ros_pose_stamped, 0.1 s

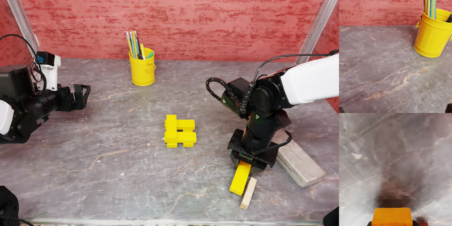R 185 -183 27, -3 0 -100, -49 -87 2, 29. L 380 285 117, 93 -22 -30, -20 -97 11, 90. Camera -123 14 495, 73 -1 -68, 0 -100 2
right_pose: {position: {x: 0.1847, y: -0.1830, z: 0.0274}, orientation: {x: 0.967, y: -0.253, z: -0.014, w: 0.006}}
right_gripper: {position: 0.0290}
left_pose: {position: {x: 0.3801, y: 0.2853, z: 0.1172}, orientation: {x: 0.804, y: -0.048, z: 0.583, w: 0.103}}
left_gripper: {position: 0.0900}

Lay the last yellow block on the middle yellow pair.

right_pose: {position: {x: 0.1942, y: -0.1761, z: 0.0651}, orientation: {x: 0.974, y: -0.228, z: -0.002, w: -0.003}}
right_gripper: {position: 0.0188}
left_pose: {position: {x: 0.3801, y: 0.2853, z: 0.1173}, orientation: {x: 0.804, y: -0.048, z: 0.584, w: 0.103}}
